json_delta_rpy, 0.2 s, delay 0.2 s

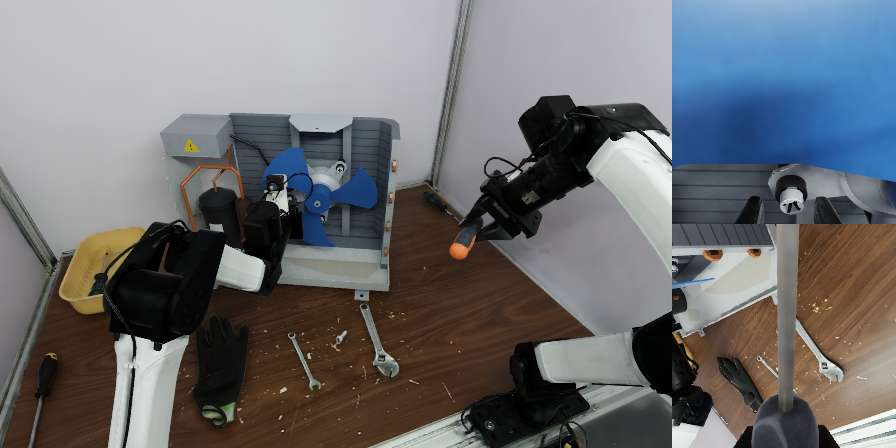R 202 -273 277, 44 35 -83, -67 -49 -56, 25. L 525 -20 185, 90 -43 0, -43 -90 0, 28. Camera -191 114 657, 76 -27 -59, -34 -94 0

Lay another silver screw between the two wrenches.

{"right": {"grip": 0.00}, "left": {"position": {"x": 1.7, "y": -1.2, "z": -0.2}, "grip": 0.32}}
